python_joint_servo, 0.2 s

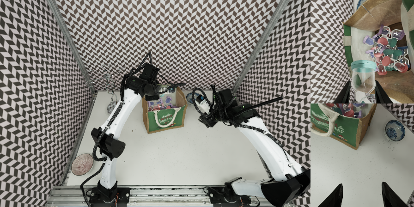R joints 19 77 84 -62 -3 -23, 312 -183 257, 51 23 -83, 63 -75 18, 56. L joints -29 116 136 -70 -1 66, 441 61 303, 57 -30 -77, -81 0 -59, 38. Camera -112 62 883, 63 1 -77, 0 -100 -1
right.servo_j([0.335, 1.339, 1.457, -1.086, -0.048, -0.394])
right.gripper.move(0.056)
left.servo_j([-0.514, 2.016, 2.375, -1.213, -0.015, 1.157])
left.gripper.move(0.038)

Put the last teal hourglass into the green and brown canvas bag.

right.servo_j([0.334, 1.304, 1.438, -1.088, -0.012, -0.366])
left.servo_j([-0.502, 2.010, 2.368, -1.234, -0.012, 1.190])
left.gripper.move(0.018)
